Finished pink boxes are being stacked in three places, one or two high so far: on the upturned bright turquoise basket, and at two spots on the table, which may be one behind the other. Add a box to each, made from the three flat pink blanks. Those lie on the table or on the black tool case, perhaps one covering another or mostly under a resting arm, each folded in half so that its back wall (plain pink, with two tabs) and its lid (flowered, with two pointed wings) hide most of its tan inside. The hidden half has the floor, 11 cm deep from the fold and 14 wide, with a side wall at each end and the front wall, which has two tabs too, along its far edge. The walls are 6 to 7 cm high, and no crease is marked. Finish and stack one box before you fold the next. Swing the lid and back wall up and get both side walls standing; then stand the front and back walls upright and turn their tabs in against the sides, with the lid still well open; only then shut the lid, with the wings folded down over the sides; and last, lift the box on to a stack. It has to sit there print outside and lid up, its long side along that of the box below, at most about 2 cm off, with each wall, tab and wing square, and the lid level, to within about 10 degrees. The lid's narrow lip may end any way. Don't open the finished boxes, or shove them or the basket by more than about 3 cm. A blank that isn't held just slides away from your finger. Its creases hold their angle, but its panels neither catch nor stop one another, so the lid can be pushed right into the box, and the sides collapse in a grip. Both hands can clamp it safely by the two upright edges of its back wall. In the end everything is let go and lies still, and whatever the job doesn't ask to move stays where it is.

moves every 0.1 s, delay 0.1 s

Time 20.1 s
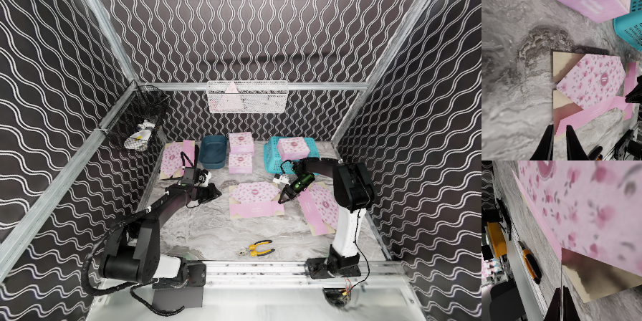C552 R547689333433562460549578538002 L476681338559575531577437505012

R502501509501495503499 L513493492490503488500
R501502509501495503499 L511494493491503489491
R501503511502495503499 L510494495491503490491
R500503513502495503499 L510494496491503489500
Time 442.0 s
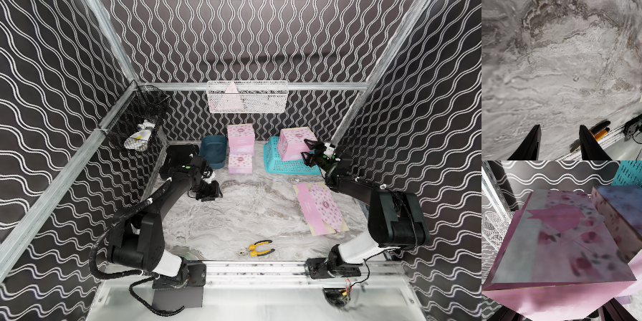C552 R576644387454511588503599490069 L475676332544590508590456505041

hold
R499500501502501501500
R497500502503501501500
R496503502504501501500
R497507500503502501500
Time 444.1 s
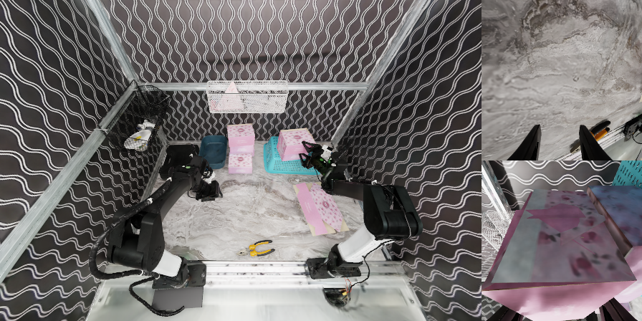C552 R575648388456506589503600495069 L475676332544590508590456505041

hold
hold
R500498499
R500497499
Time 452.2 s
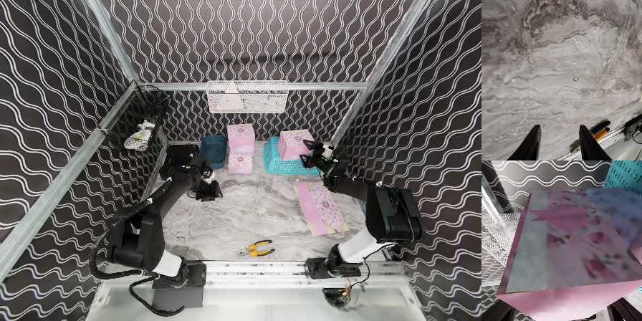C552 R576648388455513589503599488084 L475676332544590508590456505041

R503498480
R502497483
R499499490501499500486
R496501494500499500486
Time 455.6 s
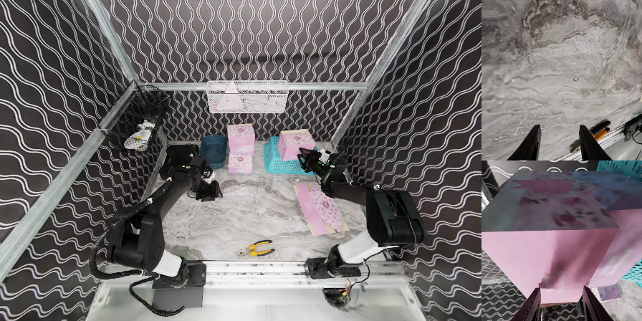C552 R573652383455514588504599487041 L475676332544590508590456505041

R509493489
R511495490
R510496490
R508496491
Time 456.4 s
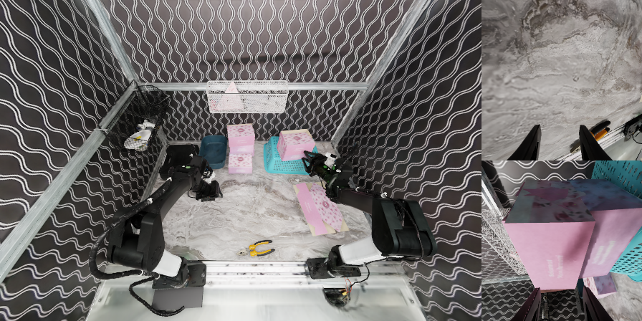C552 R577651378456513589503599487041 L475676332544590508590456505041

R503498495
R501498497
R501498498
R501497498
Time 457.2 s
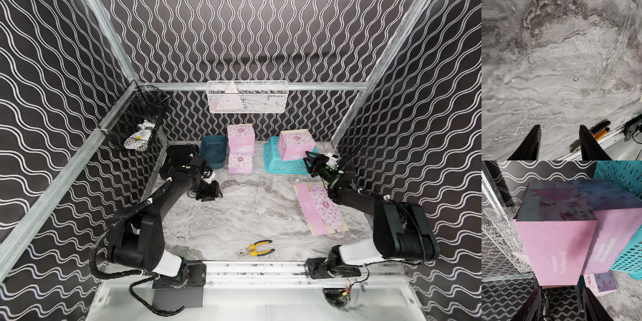C552 R578650377455512589503599488041 L475676332544590508590456505041

hold
hold
hold
hold
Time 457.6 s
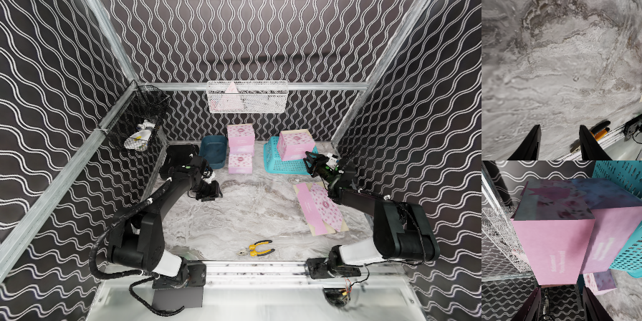C552 R578650376455513588503599488041 L475676332544590508590456505041

hold
hold
R500499503501501500529
R500498505501501500529
R499497508501501500524
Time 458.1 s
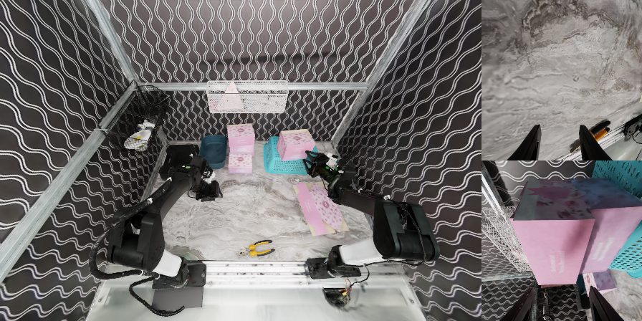C552 R578650376455513588503599488061 L475676332544590508590456505041

R499497511501500500508
R499496514501500500511
R499497516501501500508
R498498519500501500505
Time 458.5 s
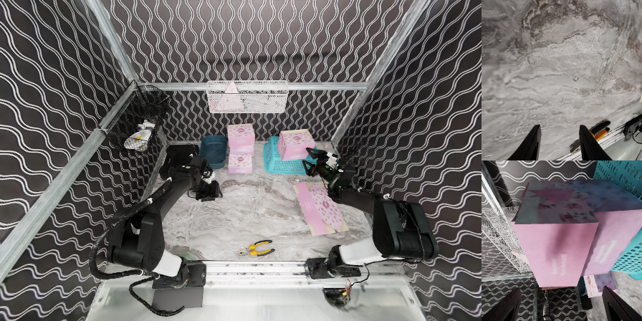C552 R578650378455512588503599488081 L475676332544590508590456505041

R498499521
R497499519
R496500517
R496501516
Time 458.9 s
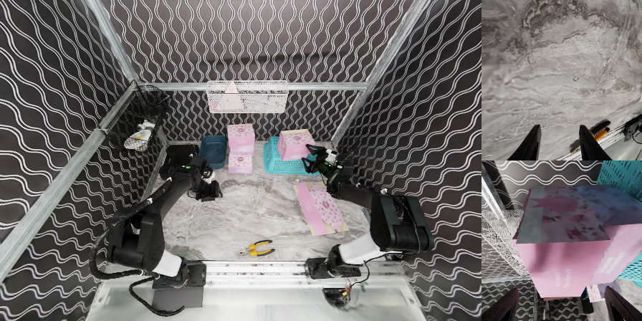C552 R578649382455512588504599488084 L475676332544590508590456505041

R496501517
R497501516
R496501515
R496501515
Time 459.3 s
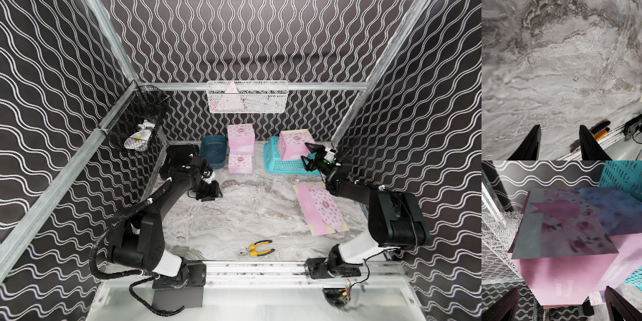C552 R578649385455512588504599488084 L475676332544590508590456505041

R496502515
R497502512
R497502509
R497501508
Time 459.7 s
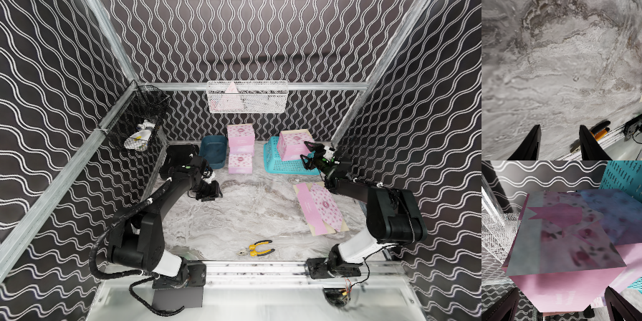C552 R578649387455512588504599488084 L475676332544590508590456505041

R497501508
R497501507
R497501507
R498501506
R499501504
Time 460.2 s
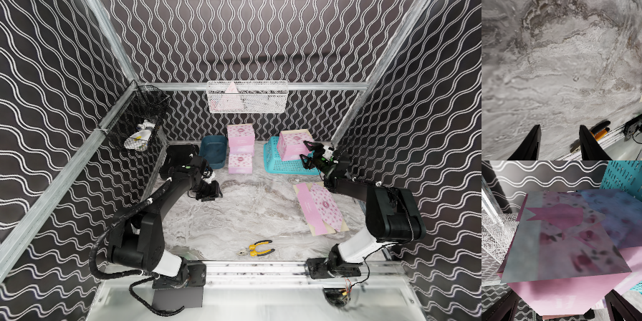C552 R577649388455512588504599488084 L475676332544590508590456505041

R500500502
hold
hold
hold
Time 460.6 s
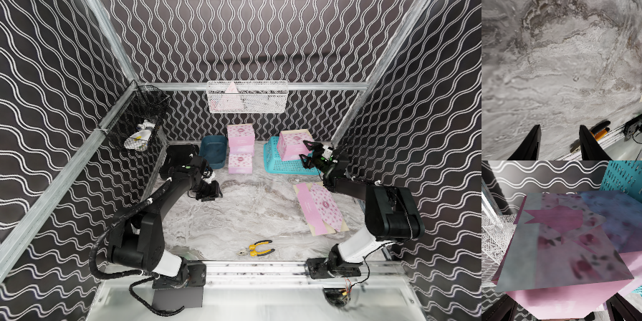C552 R577650389456513589504599488084 L475676332544590508590456505041

R500499500500500501495
R500498501500500501495
R500498501500500501495
R500499500500500501495
R500500500500500500495
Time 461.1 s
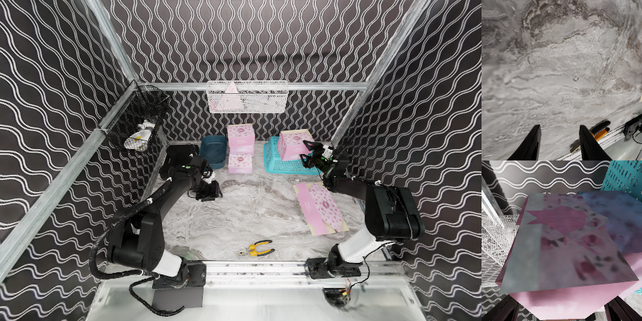C552 R577649389456512589503599488078 L475676332544590508590456505041

R500501500500500500495
R500501500500500500495
R500501500500500500495
R500500499500500500495
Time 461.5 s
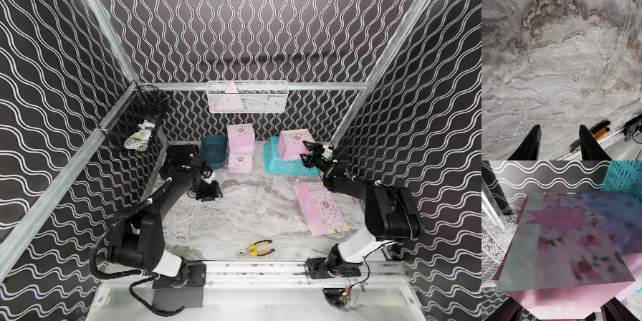C552 R577649389456512589503599488071 L475676332544590508590456505041

R500500499500500500495
R500500499500500500495
R500500499500500500495
R500500499500500500495
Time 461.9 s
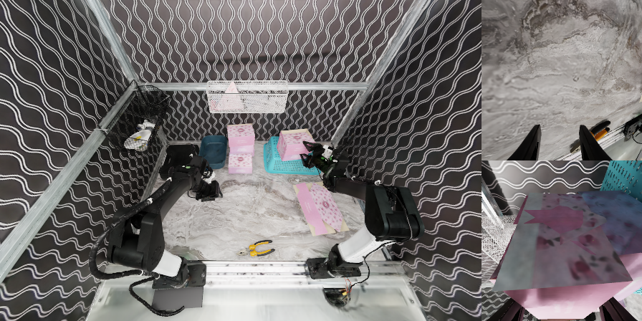C552 R577649389456512589503599488069 L475676332544590508590456505041

R500500499500500500509
hold
hold
hold
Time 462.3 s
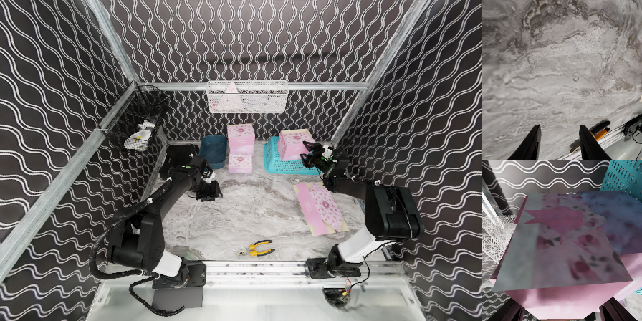C552 R577649389456512589503599488069 L475676332544590508590456505041

R500494499503500501500
R500489498506500501500
R500487497509499502500
R500486495512499502500
R500493496510499501500
R501500497507500501500
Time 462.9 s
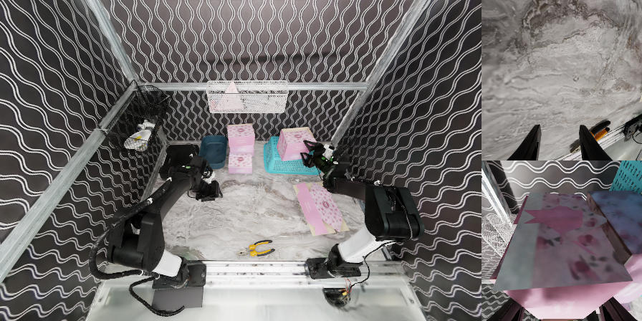C552 R577647388456506589502600494069 L475676332544590508590456505041

R501504499504500500500
R499503498
R496501498
R494500498
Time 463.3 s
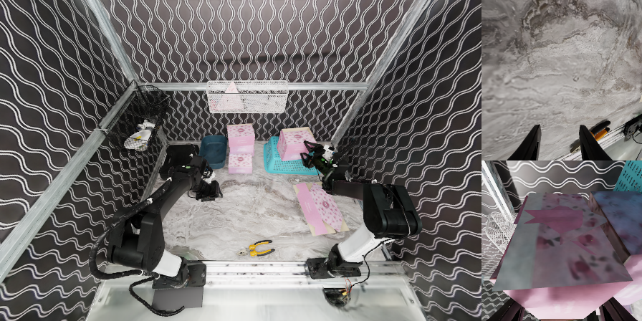C552 R577647388456503590502600498069 L475676332544590508590456505041

R493501498
R496501498
R499502498
R501502499
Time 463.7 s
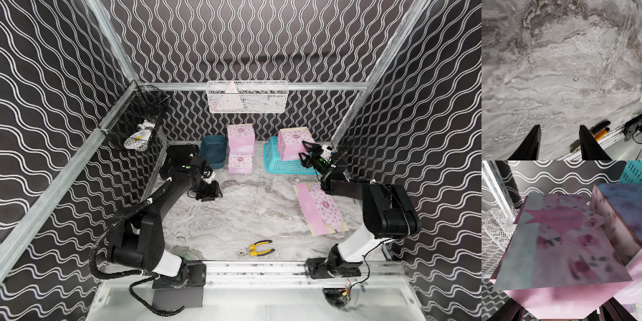C552 R575647388455503589502600498069 L475676332544590508590456505041

hold
hold
hold
hold
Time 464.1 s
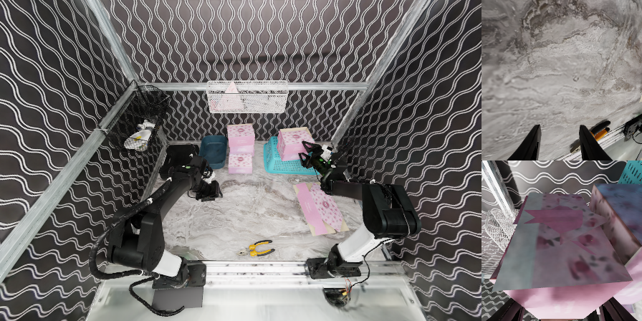C552 R575647388455502589502600498069 L475676332544590508590456505041

hold
hold
hold
hold
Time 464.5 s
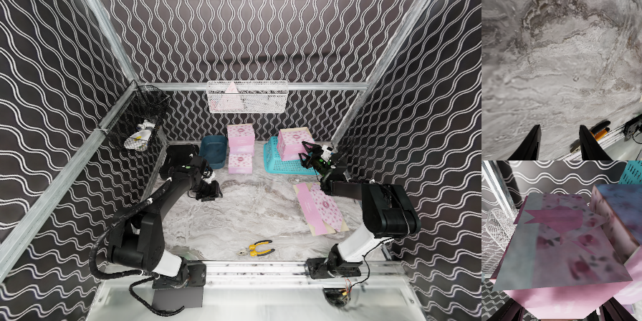C552 R575647388455502589502600499069 L475676332544590508590456505041

hold
R499501500
R498502500
R498505500497500500500
R498508501495500499500
R498508501494500499500
R498507502492500499500
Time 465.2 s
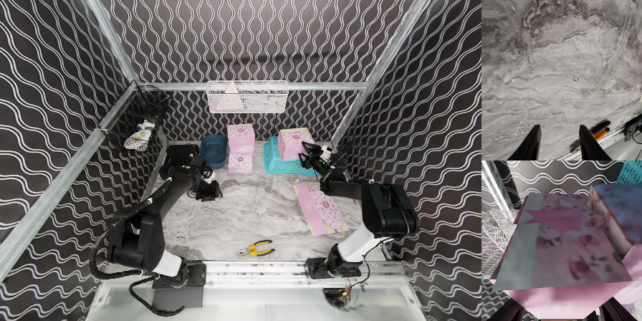C552 R575648388456503590502600498069 L475676332544590508590456505041

R498504502492499499500
R498502502492499499500
R499498502493499498500
R499496501494499498500
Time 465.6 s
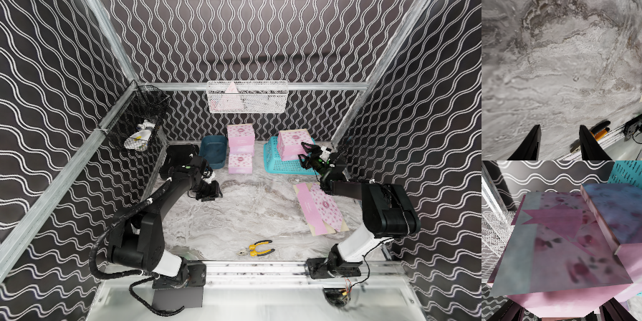C552 R575650388456507589502600493069 L475676332544590508590456505041

R498496500495499499500
R498497500496499499500
R499497499497499499500
R499496500
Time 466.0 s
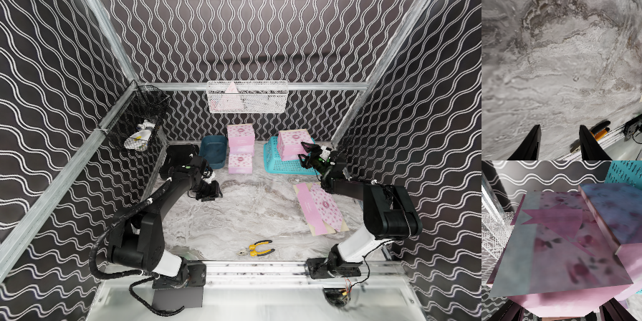C552 R575650389456510589502600490069 L475676332544590508590456505041

R498497499
R498497499
R499497499
R499497499
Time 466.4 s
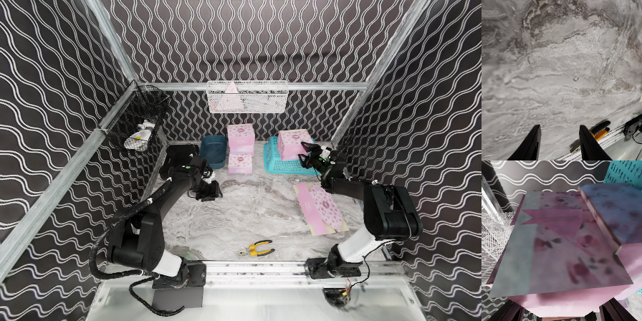C552 R575650389456511589503599490069 L475676332544590508590456505041

R499497499
R499497499
R499498500
R499498500
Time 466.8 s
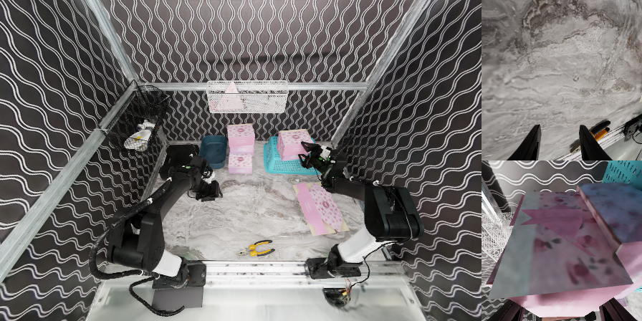C552 R575650389456513589503599488069 L475676332544590508590456505041

R499498500
R499498500
R499498500
R499498500
R500498500
R500498500
R499498500
hold
R500498500
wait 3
R500498500
R500494500503500500500
R500490499504500501500
R501492499505500501500
R501494499505499501500
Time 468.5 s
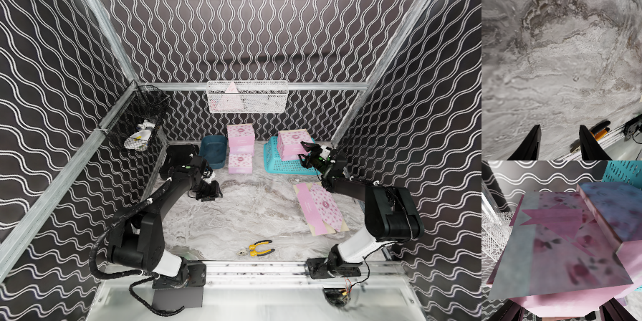C552 R574649389455512589503599488069 L475676332544590508590456505041

R504495499505499501500
R507499500503499501500
R509501500
R511503501
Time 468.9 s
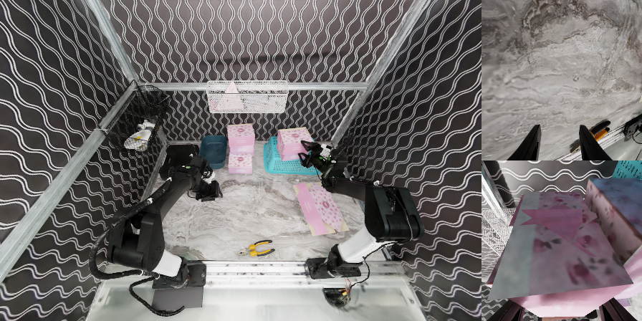C552 R574647388453509588503600491069 L475676332544590508590456505041

R509504502
R506503502
R503504502
R504504502
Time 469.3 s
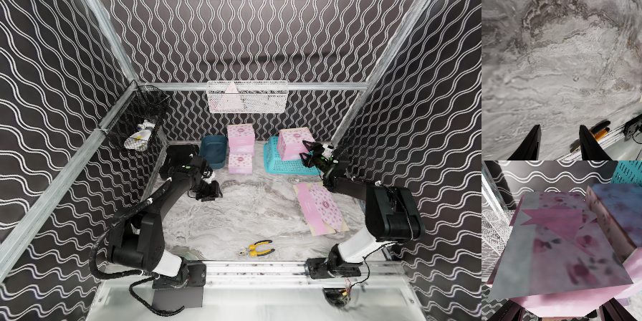C552 R575647388453509588503600491069 L475676332544590508590456505041

R504504502
R504504502
R503505502
R503506501
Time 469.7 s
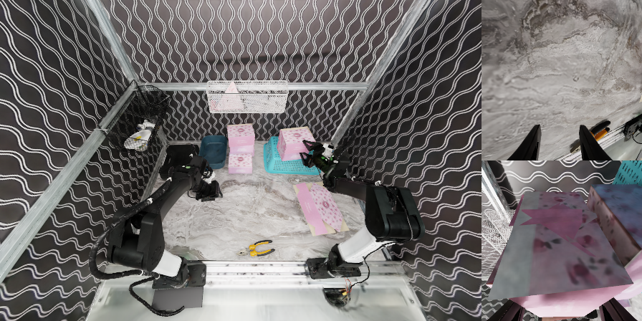C552 R576647388453508588503600493069 L475676332544590508590456505041

R502505500
R501504500
R500503499
R500504499
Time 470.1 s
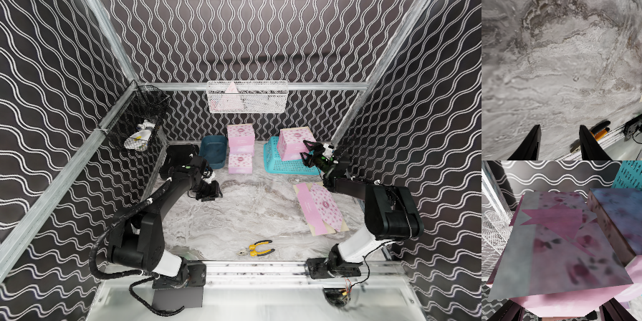C552 R576647389454507588503600493069 L475676332544590508590456505041

R500504499
R500504499
R500503499
R500502500
hold
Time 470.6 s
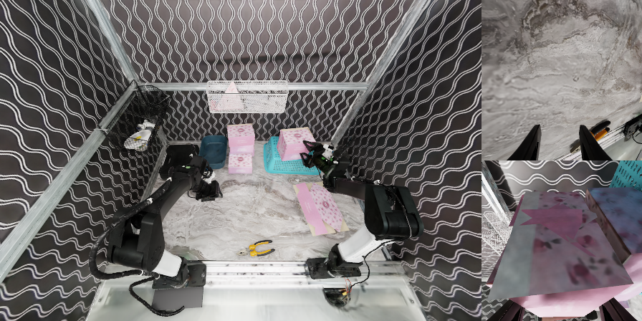C552 R576648389454508588503600493069 L475676332544590508590456505041

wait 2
R499504500498500499504
R499507500497500499500
R499507501496500499500
R499505501496500499500
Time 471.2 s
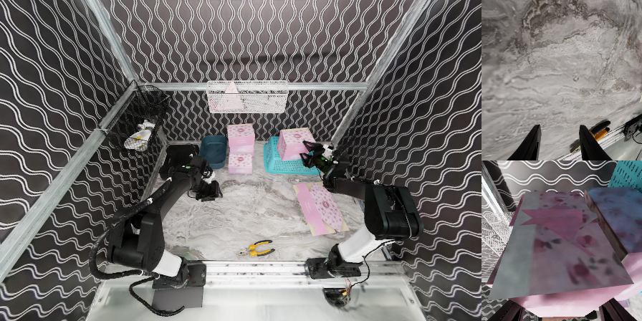C552 R576648389454509588503600492068 L475676332544590508590456505041

R499503501496500499500
R499500502497500499500
R499496502
R499496502499500499514
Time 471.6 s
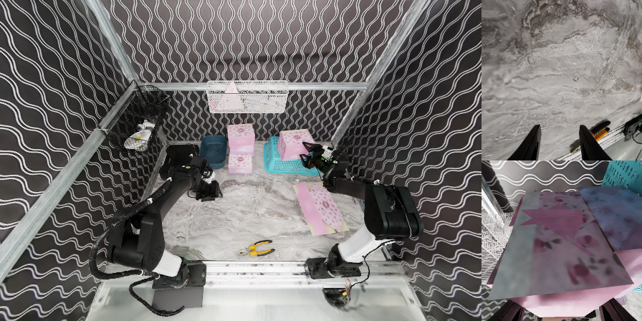C552 R576650388454511588502599489068 L475676332544590508590456505041

R499496502
R500495502
R500494502500500499491
R500493502500500499491
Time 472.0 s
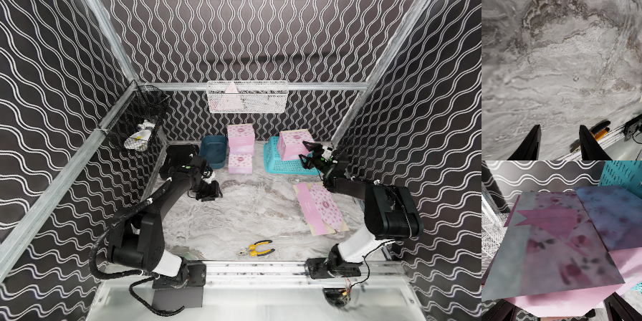C552 R576651388454513588502599487080 L475676332544590508590456505041

R499492502501500499494
R500495501
R500495500
R501495500
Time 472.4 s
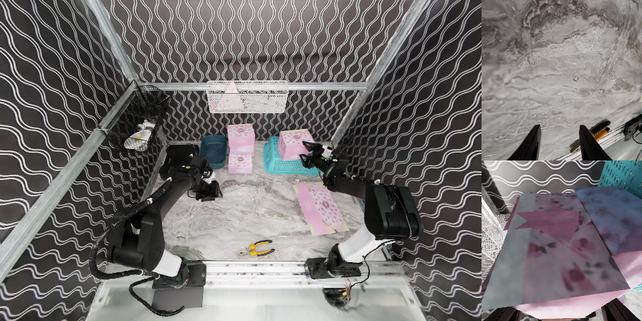C552 R576650389454513588502599486073 L475676332544590508590456505041

R500495500502500499505
R500495500502500499505
R500495500
R500496500
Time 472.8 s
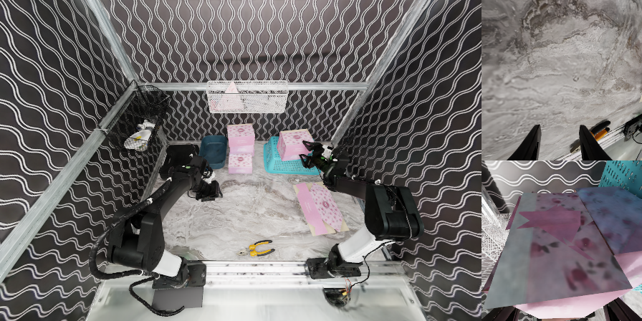C552 R576650389454513588503599487077 L475676332544590508590456505041

R500498500
hold
R500500500500500500507
R500500500500500500507
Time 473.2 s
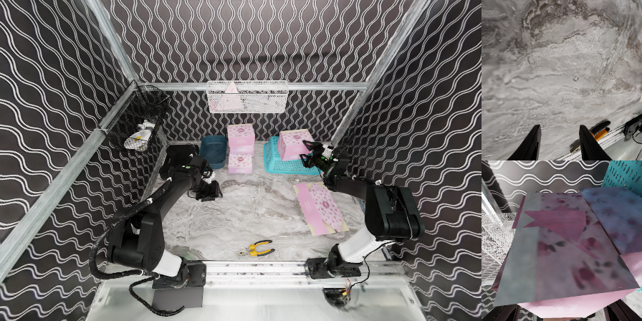C552 R576649389454513588504599487078 L475676332544590508590456505041

hold
hold
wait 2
R500499500500500500510
R500500500500500500510
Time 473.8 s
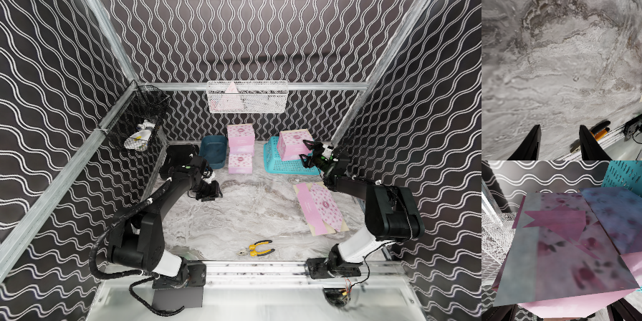C552 R576649389454513588504599487087 L475676332544590508590456505041

R500500500500500500505
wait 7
R500500494
R500500488
R498500483
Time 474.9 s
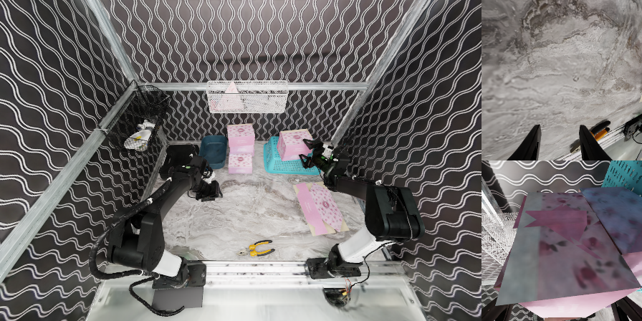C552 R576648389454512588504599488092 L475676332544590508590456505041

R496504481
R497509486
R493508490496500500500
R490506492496500500500
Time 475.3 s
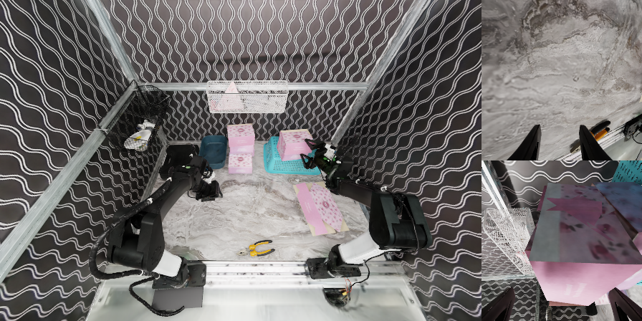C552 R576644385454510588504600491092 L475676332544590508590456505041

R489504493496500500500
R491502495496500501500
R496506497496501501500
R498508499496501501500
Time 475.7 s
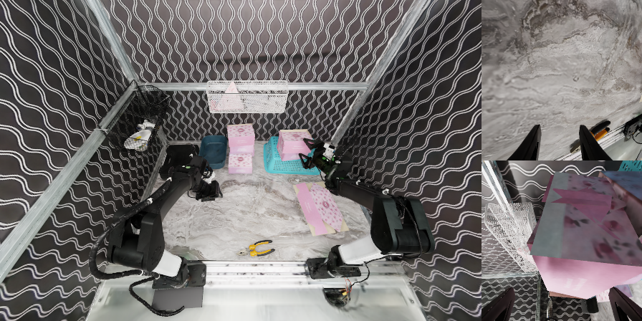C552 R573642383453510588504599491092 L475676332544590508590456505041

R498508500496501501500
R498507499497500501500
R498506499
R498505499
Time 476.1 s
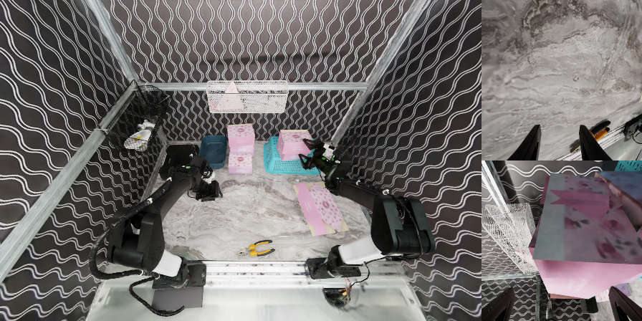C552 R573643383453511588504599490092 L475676332544590508590456505041

R498505499
R498505500
R499505500
R500504500
